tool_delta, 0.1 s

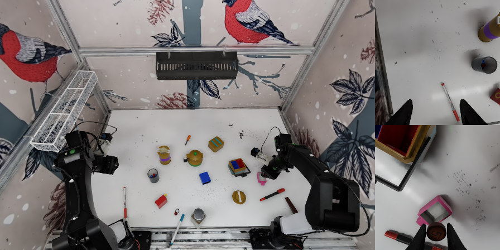R 365 824 385, -12 99 11, 71 1 71, 24. L -328 690 364, 7 91 41, 99 0 -17, 60. Camera 883, -1 77 64, 100 1 0

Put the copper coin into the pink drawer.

R500500500500500499497 L500500500500500500501
